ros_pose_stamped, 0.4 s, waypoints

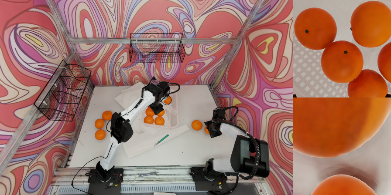R 270 -394 33, 31 -20 -93, -93 -24 -26, 58. L 376 18 172, 29 5 -95, -77 -58 -26, 84. Camera -119 65 881, 63 -1 -77, -1 -100 0
right_pose: {position: {x: 0.2699, y: -0.3943, z: 0.0335}, orientation: {x: -0.765, y: 0.615, z: -0.188, w: 0.019}}
right_gripper: {position: 0.0578}
left_pose: {position: {x: 0.3761, y: 0.0177, z: 0.1716}, orientation: {x: -0.882, y: 0.448, z: -0.121, w: 0.089}}
left_gripper: {position: 0.0843}

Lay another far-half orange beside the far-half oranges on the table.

right_pose: {position: {x: 0.2747, y: -0.3965, z: 0.0340}, orientation: {x: -0.760, y: 0.619, z: -0.199, w: 0.020}}
right_gripper: {position: 0.0506}
left_pose: {position: {x: 0.3741, y: 0.0120, z: 0.1630}, orientation: {x: -0.880, y: 0.453, z: -0.109, w: 0.093}}
left_gripper: {position: 0.0849}
